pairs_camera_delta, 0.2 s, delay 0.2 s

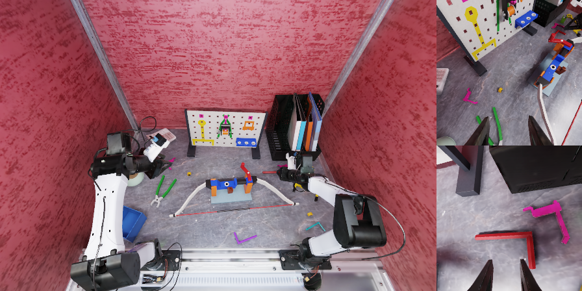R 327 141 944, -21 2 98, 96 17 21, 29. L -203 60 702, 53 -1 85, 71 56 -43, 44. Camera 879, 2 -63 -77

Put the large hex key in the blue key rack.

R: position x=+17 y=+21 z=-2 rotation rx=-1.4 ry=+7.2 rz=-7.7 grip=+1 | L: position x=+0 y=+0 z=+0 rotation rx=-0.1 ry=+0.0 rz=+0.0 grip=-1
